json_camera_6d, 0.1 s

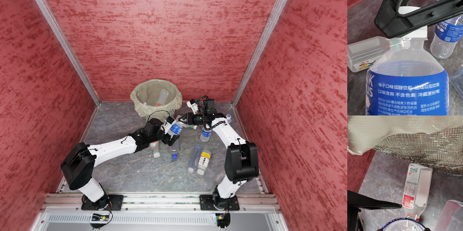R 47 26 839, -85 7 52, 52 13 84, 29. L -6 94 839, 66 -9 75, 64 59 -49, 90. Camera 885, 1 -64 -77
{"right": {"position": [0.047, 0.026, 0.839], "rotation": [0.009, -0.989, 0.145, 0.523, 0.128, 0.843], "gripper": 0.029}, "left": {"position": [-0.006, 0.094, 0.839], "rotation": [0.399, -0.799, -0.450, 0.639, 0.594, -0.489], "gripper": 0.090}}

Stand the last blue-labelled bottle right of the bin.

{"right": {"position": [0.086, 0.000, 0.855], "rotation": [-0.013, -0.999, 0.041, 0.646, 0.023, 0.763], "gripper": 0.015}, "left": {"position": [-0.062, 0.115, 0.803], "rotation": [0.359, -0.883, -0.302, 0.763, 0.464, -0.450], "gripper": 0.067}}
